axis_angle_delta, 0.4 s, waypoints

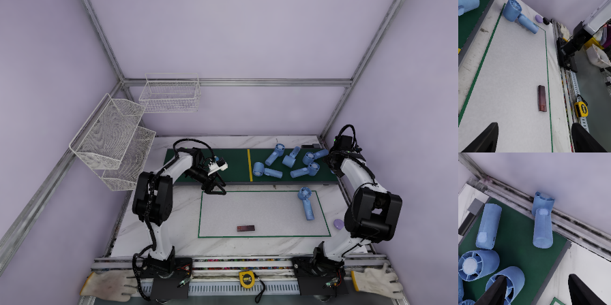R 398 -460 155, 42 -42 -80, -83 -53 -16, 63. L 280 79 157, -30 -84 -45, -83 0 56, 68. Camera -118 64 894, 63 -1 -78, -1 -100 1

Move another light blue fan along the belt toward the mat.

right position: 0.7 -1.9 -2.1; rotation: -0.18 -0.32 -0.93 5.7; gripper: 6.4
left gripper: 6.7
